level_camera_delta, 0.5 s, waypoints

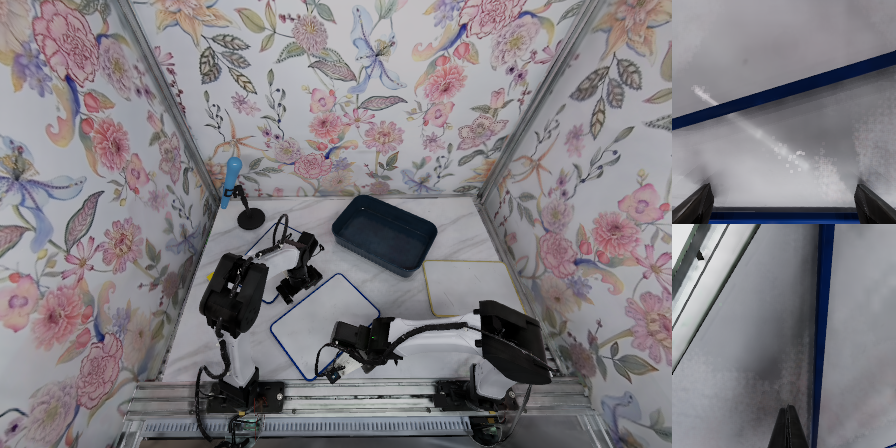R 53 857 236, -16 96 21, -60 -26 76, 0. L -122 873 428, 0 100 0, 75 0 66, 94. Camera 886, -1 77 64, 100 1 0

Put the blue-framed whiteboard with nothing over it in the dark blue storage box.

R493513501503494503500 L500500500500501500500
